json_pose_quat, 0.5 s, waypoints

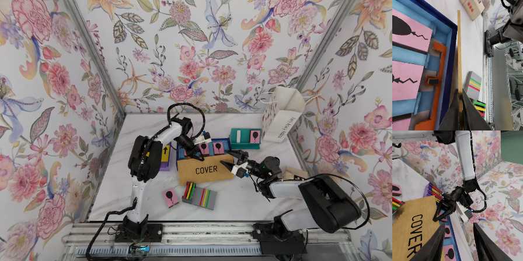R 261 -72 219, 38 92 10, 54 -30 79, 50. L 316 27 115, -35 -66 -67, -80 -15 58, 6. Camera -135 57 881, 64 0 -77, -1 -100 0
{"right": {"position": [0.261, -0.072, 0.219], "rotation": [0.099, -0.338, -0.581, -0.734], "gripper": 0.050}, "left": {"position": [0.316, 0.027, 0.115], "rotation": [0.407, 0.759, -0.507, 0.038], "gripper": 0.006}}

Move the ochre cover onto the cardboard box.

{"right": {"rotation": [0.100, -0.338, -0.581, -0.733]}, "left": {"position": [0.292, 0.026, 0.123], "rotation": [0.403, 0.762, -0.507, 0.025], "gripper": 0.000}}
